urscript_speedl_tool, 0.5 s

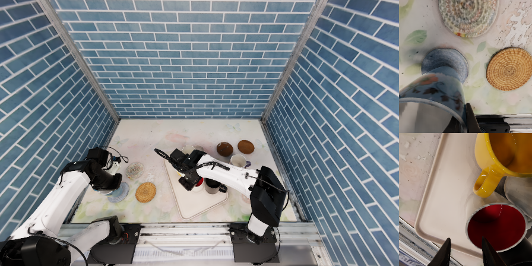R -39 683 250, -9 99 6, 65 2 76, 36. L -391 686 235, 1 100 10, 100 -1 0, 6. Camera 801, 1 77 64, 100 -1 0

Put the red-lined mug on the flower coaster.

speedl(in_tool([0.001, -0.001, -0.001, 0.00, 0.00, 0.00]), a=5) # right
rq_move(159) # right
speedl(in_tool([0.000, 0.000, 0.000, 0.00, 0.00, 0.00]), a=5) # left
rq_move(255) # left
